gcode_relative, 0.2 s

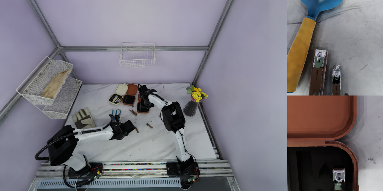R 453 -93 41, 30 0 -95, -5 -100 -2, 11. L 235 109 45, 48 16 -86, 27 -96 -2, 25. Camera -119 -56 883, 63 -1 -78, -1 -100 0

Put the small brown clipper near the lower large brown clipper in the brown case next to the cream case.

T1 G91 G1 X-0.4 Y0.4 Z-0.6 A0.0 B0.0 C0.0 S0.0
T2 G91 G1 X-0.1 Y-0.2 Z-4.3 A0.1 B0.4 C0.1 S26.0
